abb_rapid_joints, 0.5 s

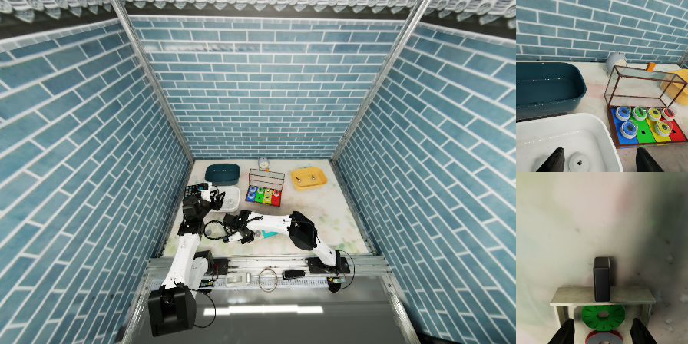R joints 72 132 106 -64 1 -36, 139 116 24, 1 1 -100, 95 30 2, 45. L joints 7 49 26 5 32 -6, 308 254 212, 87 -42 -26, -36 -90 26, 55. Camera -107 61 891, 63 -1 -77, -1 -100 1
T_ROB_R: MoveAbsJ [72.0,131.5,106.3,-64.0,1.2,-36.1], vmax, fine, tool0;
T_ROB_R: g_MoveTo 44.6;
T_ROB_L: MoveAbsJ [7.4,48.9,26.1,4.6,32.4,-6.0], vmax, fine, tool0;
T_ROB_L: g_MoveTo 54.6;

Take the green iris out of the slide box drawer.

T_ROB_R: MoveAbsJ [71.9,131.8,104.4,-61.8,1.1,-36.2], vmax, fine, tool0;
T_ROB_R: g_MoveTo 45.1;
T_ROB_L: g_MoveTo 55.5;
